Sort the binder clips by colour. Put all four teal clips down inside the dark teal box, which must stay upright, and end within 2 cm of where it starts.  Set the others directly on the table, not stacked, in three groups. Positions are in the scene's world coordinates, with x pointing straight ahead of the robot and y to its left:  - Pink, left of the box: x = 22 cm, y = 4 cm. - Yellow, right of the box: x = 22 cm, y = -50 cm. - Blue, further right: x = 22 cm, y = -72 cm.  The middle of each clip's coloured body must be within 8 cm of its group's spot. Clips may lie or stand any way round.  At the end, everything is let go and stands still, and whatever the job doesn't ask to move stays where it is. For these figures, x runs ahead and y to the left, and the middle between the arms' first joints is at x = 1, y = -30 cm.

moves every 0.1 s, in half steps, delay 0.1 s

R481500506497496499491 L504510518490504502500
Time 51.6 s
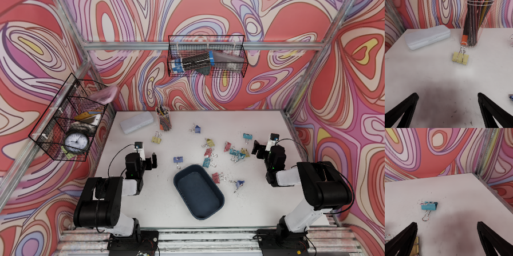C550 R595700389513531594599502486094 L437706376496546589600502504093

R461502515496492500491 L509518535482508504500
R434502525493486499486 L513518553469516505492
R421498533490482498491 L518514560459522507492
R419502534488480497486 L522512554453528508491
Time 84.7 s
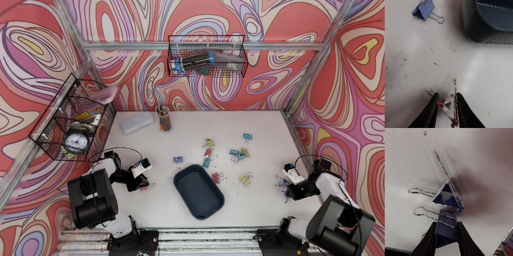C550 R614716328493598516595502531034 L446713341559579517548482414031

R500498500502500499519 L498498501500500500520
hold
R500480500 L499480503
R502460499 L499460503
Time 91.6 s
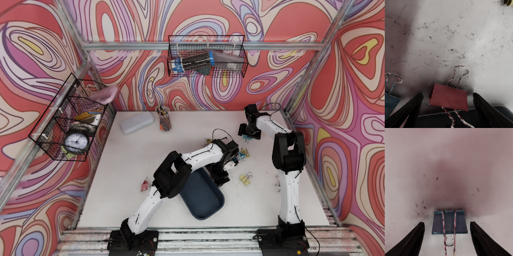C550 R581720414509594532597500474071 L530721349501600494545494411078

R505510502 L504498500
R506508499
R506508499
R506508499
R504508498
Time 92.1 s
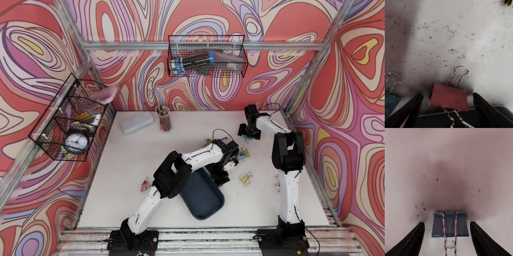C550 R581720415509594532597500474071 L530721349501600494545494411078

R503508497
R501504497
hold
hold
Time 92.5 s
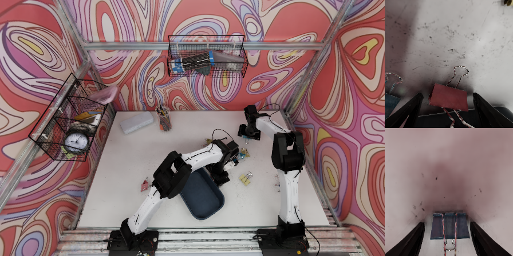C550 R581721414509594532597500474071 L530721349501600494545494411078

hold
R500500500501498502462 L502498499497500499460
R501500502501498502462 L502500499497500499460
R503500501501498502481 L502498499497500499476
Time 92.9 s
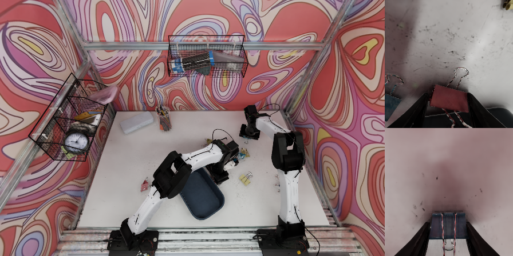C550 R581721414508595532597500475049 L530721349502600495545494411058

R501500502501500502485 L502500499498500501477
R502500499500500500485 L502500499498500501477
R502502499500500500485 L502500499498500501477
R501484497 L501486497
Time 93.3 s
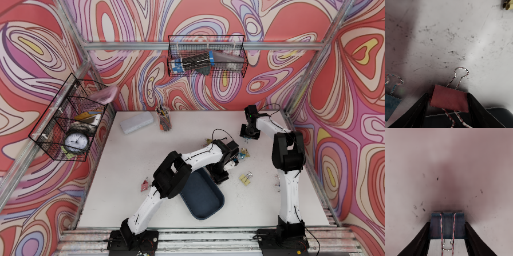C550 R581721415507594532597501475049 L530721349502600495545494411058

R501468497 L500472500
R494440492 L498450501
R489412485 L496434500
R474386472 L489414496
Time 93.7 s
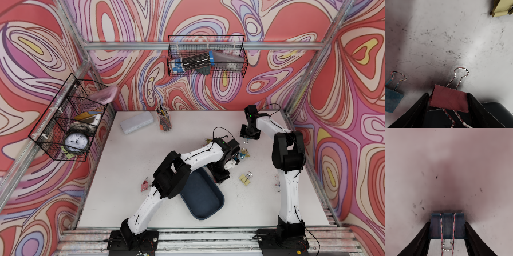C550 R581721413508595529597499475049 L531716349503600494545493411058

R462362464507502501490 L483398492
R464376474510502502490 L480404489
R471406484511502500490 L477418488
R485442496508502499490 L477434488
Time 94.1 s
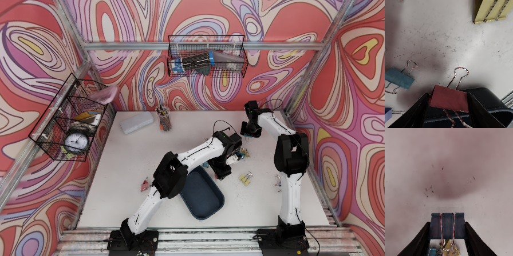C550 R577708409507595530597501476049 L530706348502600492546493411058

R495460498505504498490 L481442491
R496460502506504499490 L488444497505500498490
R496460502506504499490 L490442498507500495490
R496460506508502499490 L491442500508500494490
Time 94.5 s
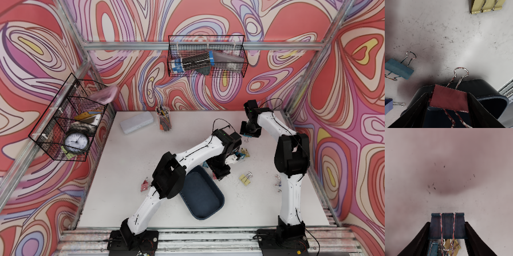C550 R577708408507596528597500475049 L528704347499600491546492411058

R494462507508502499490 L493440499508500494490
R496470506506500499490 L494446501508500494490
R497484503 L495454502507500495490
L495460502507500495490
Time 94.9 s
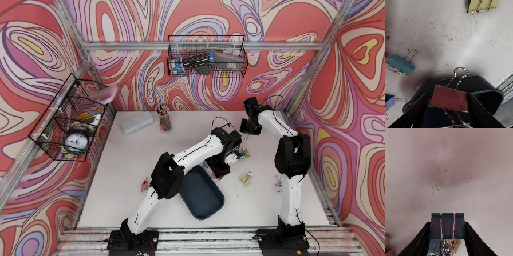C550 R577703409508595532597501475049 L528701346500600491546492411058

R502506499 L497462503507500495490
R502506499 L497462503507500495490
R502506499 L497462503507500495490
R500506500 L497466503507500495490
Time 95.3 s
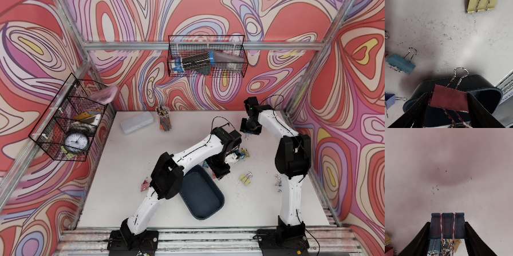C550 R577703409508595532597500475049 L528699346501600491546492411057

R500506500 L499476503505500498490
R501506502 L499492503
R501506502 L499504503
R500506500 L497508503
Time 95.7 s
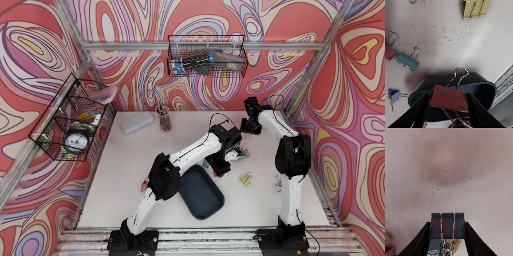C550 R577703409508595532597500475049 L528695346503600493545493411057

R500506500 L497508503
R500506500 L497508503
R500506500 L499508503
R500506500 L498508501
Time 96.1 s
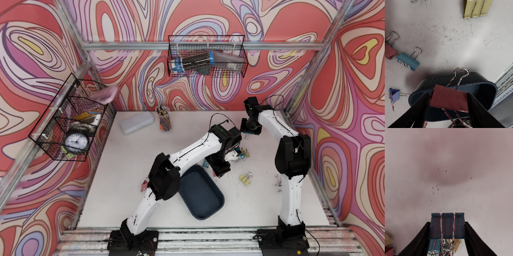C550 R577703409508595532597500475049 L528695346503600494545493411057

R500506500 L500508500
R500506500 L500508500
R500506500 L500508500
R500504500 L500508500
R486496489500498500490 L478504501
R472486477500496500490 L459502501500496500490
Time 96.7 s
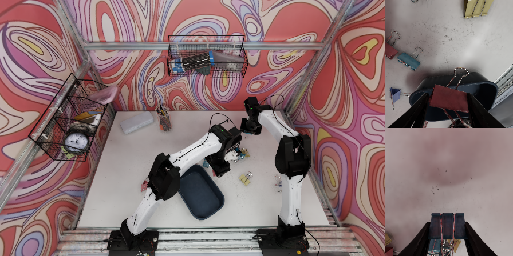C550 R577703409508595532597500475049 L527696346502600494546494411057

R452476460498490501490 L434494499500494500490
R435462448500488500490 L421472509506490493490
R430450441503486501490 L420460516510488489490
R432448436503486501490 L419464514511488491490
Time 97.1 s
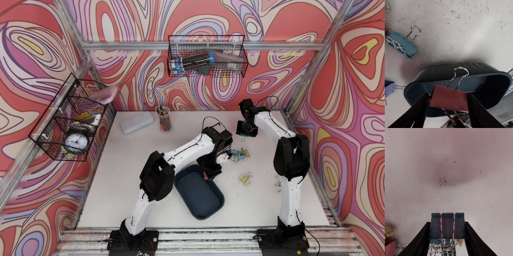C550 R567702403506595531598500482049 L514697345499600491551492414057

R436458434501486502490 L422474511509488491490
R440466433498486501490 L421482509507488495490
R440474433496484500490 L419484510507488495490
R437474432496482500490 L417484511507486495490
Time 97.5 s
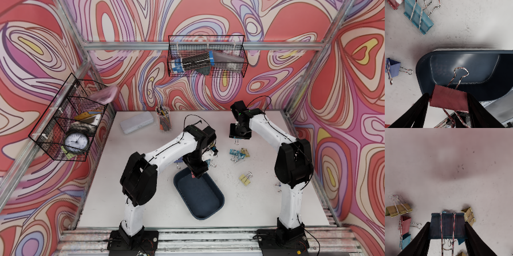C550 R556697394502595531600501492049 L500695345500600492558493419057

R437476432496482500490 L416484507508486494490
R438476429496482500490 L416484507507486495490
R438478429496480502490 L416486507507486497490
R438478429496480502490 L416488507507486497490
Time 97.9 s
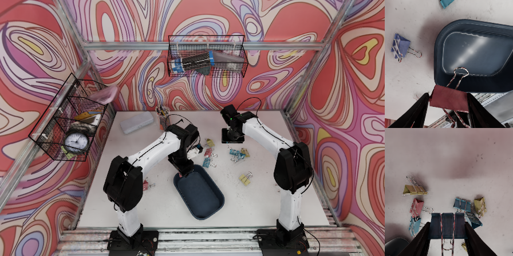C550 R546695387499595530600500502049 L487694346502600493565493424057

R438480429496480502490 L414492503505486498490
R436482430496478502490 L414494503505486498490
R437486427494478501490 L414494503505486498490
R439486426494478501490 L414496503505488498490
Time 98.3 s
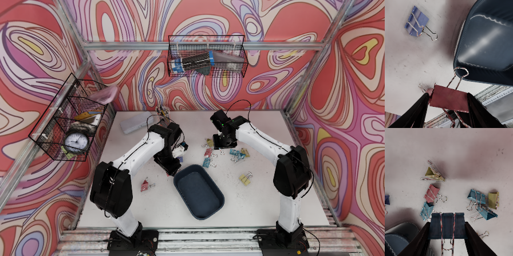C550 R533694377495596529599500516049 L470694346502600494574494433057

R440488428494478501490 L414498503506488499490
R440488428494478501490 L416502502506488499490
R438490429494480501490 L415506501506490499490
R439490431496480502490 L415508501506490499490
